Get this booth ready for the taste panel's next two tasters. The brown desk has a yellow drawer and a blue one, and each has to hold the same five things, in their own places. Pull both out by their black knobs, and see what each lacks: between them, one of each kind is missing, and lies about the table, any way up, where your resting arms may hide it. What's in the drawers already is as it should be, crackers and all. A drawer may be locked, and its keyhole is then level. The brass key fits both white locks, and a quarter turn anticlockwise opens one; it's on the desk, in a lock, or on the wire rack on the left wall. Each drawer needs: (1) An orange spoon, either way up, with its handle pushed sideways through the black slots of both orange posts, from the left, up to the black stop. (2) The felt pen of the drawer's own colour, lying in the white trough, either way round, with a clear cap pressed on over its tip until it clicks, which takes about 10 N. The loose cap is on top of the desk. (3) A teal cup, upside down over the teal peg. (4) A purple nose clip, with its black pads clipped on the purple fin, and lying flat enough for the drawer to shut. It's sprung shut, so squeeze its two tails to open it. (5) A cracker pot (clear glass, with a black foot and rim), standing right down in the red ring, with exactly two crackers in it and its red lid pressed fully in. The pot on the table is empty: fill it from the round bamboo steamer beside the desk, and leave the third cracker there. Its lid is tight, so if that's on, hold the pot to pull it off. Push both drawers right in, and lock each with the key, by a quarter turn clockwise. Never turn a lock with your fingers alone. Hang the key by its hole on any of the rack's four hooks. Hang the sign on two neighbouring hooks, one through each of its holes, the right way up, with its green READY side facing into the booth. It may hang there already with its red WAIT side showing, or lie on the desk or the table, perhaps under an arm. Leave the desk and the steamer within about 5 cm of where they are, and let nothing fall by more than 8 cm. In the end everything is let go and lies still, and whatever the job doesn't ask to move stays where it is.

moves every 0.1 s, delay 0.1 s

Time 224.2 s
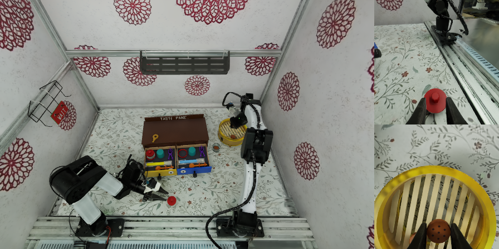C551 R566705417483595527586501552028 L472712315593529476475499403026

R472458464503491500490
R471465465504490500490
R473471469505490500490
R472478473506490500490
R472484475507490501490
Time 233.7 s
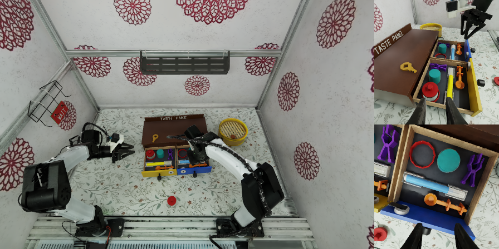C551 R508695354488596524593502537037 L430686363590531530531501405026

R485496466500519499500 L500496503500501497500
R489495473501516500500 L500497502499501497500
R491496475501518500500 L500497501499501497500
R489497474501519500500 L500497501499501497500
R485498469501520499500 L500497500499501497500
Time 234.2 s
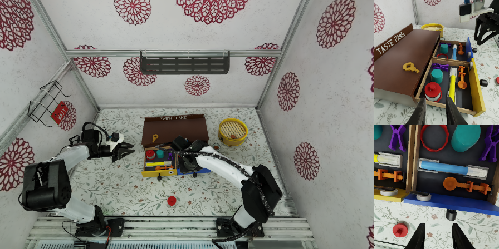C551 R499696342493597523598502521032 L430686364590531530531502405026

R488498476501516500500 L501498499499501497500
R488502479501517499500 L501499499
R485505480501519499500
R480507475501519499500
R484503481502515500500
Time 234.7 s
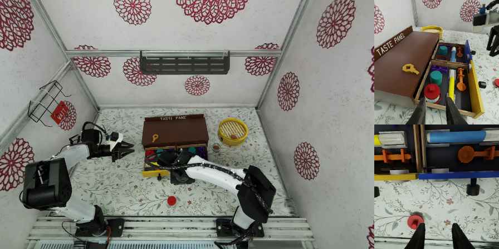C551 R492699329498598521600501505032 L430685364591529529530500405026

R486505484502516501500
R486508485502516501500
R484511484502516500500
R484511484502514500500
R489504493503511501500
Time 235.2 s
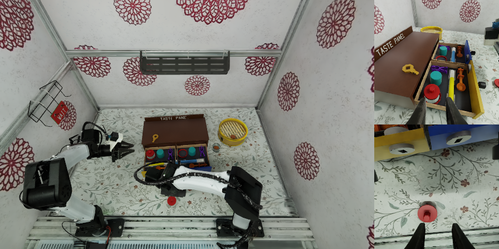C551 R485705318503598519600499490032 L430685364591528529530500405026

R490501497503509502500
R491501499503508502500
R490502497503507501500
R492503497503506501500
R493501499503505501500
